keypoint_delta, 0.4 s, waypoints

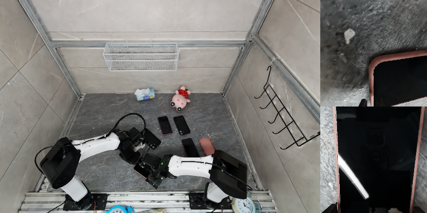R -23 863 233, -21 97 11, 53 2 85, 72. L -141 854 301, 20 97 -16, 82 -25 -52, 11. Camera 888, 0 77 64, 100 0 0

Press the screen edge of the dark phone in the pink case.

R510517495527507498521501491 L499503498496500502503498497
